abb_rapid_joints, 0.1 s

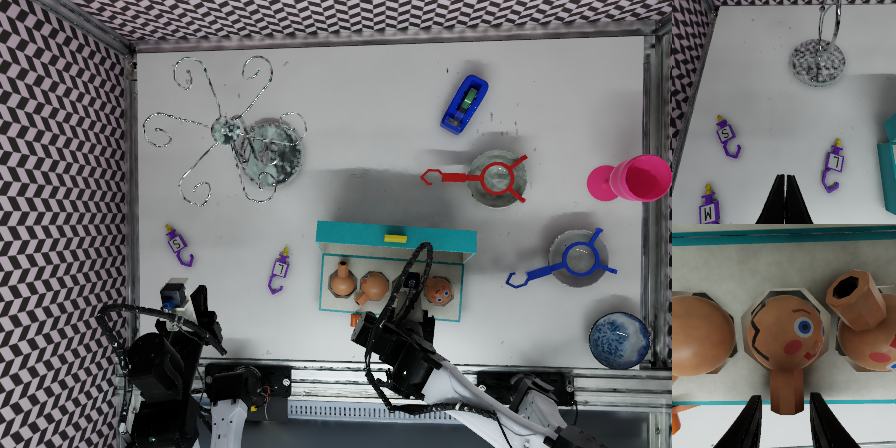R joints 62 94 65 -54 11 65, 170 -47 68, 20 -1 -98, -7 -100 -1, 33. L joints 10 43 52 -53 7 7, 234 327 221, 71 1 -70, 0 -100 -1, 0. Camera 377 -4 1071, -2 10 -99, -1 -100 -10
T_ROB_R: MoveAbsJ [61.7,94.2,64.7,-54.2,10.7,64.8], vmax, fine, tool0;
T_ROB_R: g_MoveTo 33.3;
T_ROB_L: MoveAbsJ [9.9,42.7,51.7,-52.8,6.6,6.9], vmax, fine, tool0;
T_ROB_L: g_MoveTo 0.0;

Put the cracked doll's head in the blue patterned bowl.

T_ROB_R: MoveAbsJ [61.6,95.1,62.5,-50.8,12.2,64.5], vmax, fine, tool0;
T_ROB_R: g_MoveTo 32.9;
T_ROB_L: g_MoveTo 0.4;
